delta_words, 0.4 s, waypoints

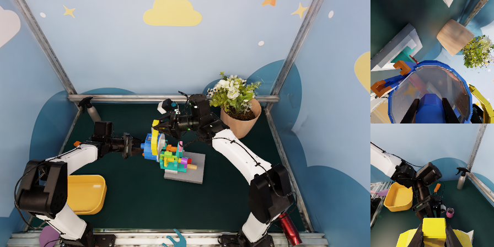R -102 581 467, -96 25 14, 14 -1 99, 26. L -181 747 481, 91 35 22, 10 -71 69, 30. Camera 898, 0 77 63, 100 0 0

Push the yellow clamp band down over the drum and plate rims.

R right 1 down 18 away 2 tipaway 0 close 26 L right 0 cw 1 close 30
